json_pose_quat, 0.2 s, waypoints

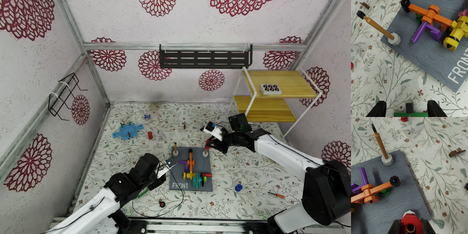R 344 -76 150, 29 65 -70, 91 -41 0, 24. L 210 154 139, 56 -34 -75, -78 -52 -35, 43. Camera -74 76 833, 65 2 -76, 2 -100 -1
{"right": {"position": [0.344, -0.076, 0.150], "rotation": [0.211, -0.774, -0.503, -0.322], "gripper": 0.024}, "left": {"position": [0.210, 0.154, 0.139], "rotation": [0.003, -0.798, 0.491, -0.350], "gripper": 0.043}}

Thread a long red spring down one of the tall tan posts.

{"right": {"position": [0.345, -0.077, 0.137], "rotation": [0.211, -0.779, -0.500, -0.315], "gripper": 0.000}, "left": {"rotation": [0.002, -0.798, 0.490, -0.350]}}
